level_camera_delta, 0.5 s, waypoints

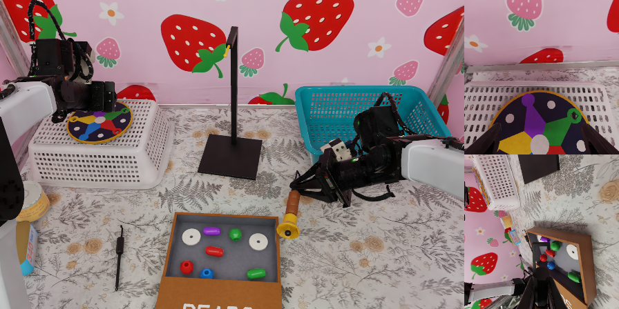R 131 574 454, -79 58 19, 52 80 -28, 14. L -327 542 704, 4 64 77, 100 0 -5, 83. Camera 714, 0 73 69, 100 0 0

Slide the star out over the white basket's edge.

R500503499499500499486 L500520559499499500487
